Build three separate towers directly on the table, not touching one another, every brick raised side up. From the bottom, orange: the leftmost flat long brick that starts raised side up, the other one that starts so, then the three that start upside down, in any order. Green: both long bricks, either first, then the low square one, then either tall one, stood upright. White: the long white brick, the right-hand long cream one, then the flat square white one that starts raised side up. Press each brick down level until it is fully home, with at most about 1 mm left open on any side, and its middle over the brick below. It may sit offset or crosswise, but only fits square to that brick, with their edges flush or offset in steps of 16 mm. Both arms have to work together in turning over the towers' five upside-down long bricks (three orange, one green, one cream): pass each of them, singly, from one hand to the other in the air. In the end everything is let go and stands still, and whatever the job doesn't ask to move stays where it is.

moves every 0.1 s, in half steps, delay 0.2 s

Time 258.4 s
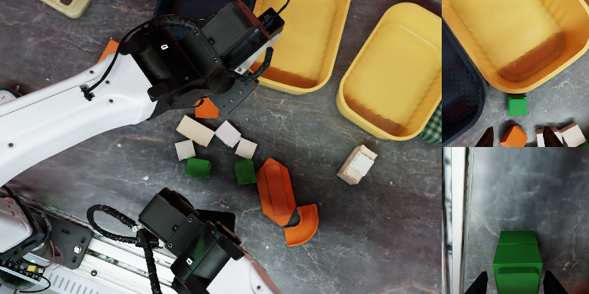C582 R497678235502600499505501600049 L507659302538589526565495424046

R494442507510504515500
R495414508516508524500
R499404526515534533500
R503410542510560537500
R515430563496592540500
R521444573488612541500
R525442576484622547500 L501512502
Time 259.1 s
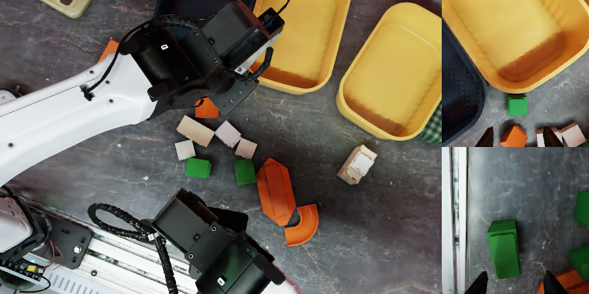C582 R498666239489599508521494598049 L507659302538589526565495424046

R523432579485628551500 L504524505502500499500
R526420580486628554500 L505552507501502497500
R529414583485628557500 L504580505502502499500
R534410583486626559500 L498574501
R539408586487624561500 L497548499501502502500
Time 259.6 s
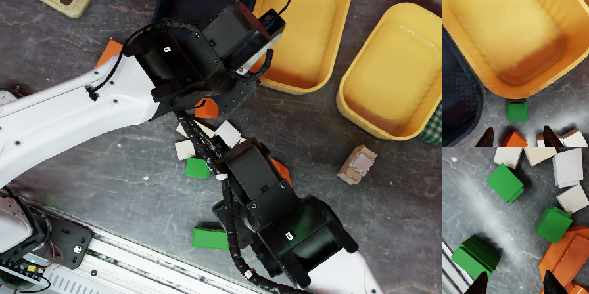C582 R509661252476596512582514556049 L508662302539588527565495424046

R544402582487622563500 L500514500
R549400580486620565500
R555396578487618567500 L497504499
R560394574489616568500 L495504498
R567392569490612570500 L494506496
